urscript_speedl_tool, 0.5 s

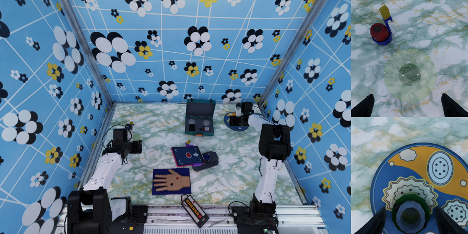R 411 856 662, 0 84 54, 100 0 -1, 69. L -241 773 442, 3 78 62, 100 0 -4, 91. Camera 883, 0 77 64, 100 0 0

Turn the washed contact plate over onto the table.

speedl(in_tool([0.001, 0.000, 0.001, 0.00, -0.01, 0.00]), a=5) # right
rq_move(84) # right
speedl(in_tool([0.002, -0.001, -0.001, 0.02, 0.02, 0.01]), a=5) # left
rq_move(0) # left
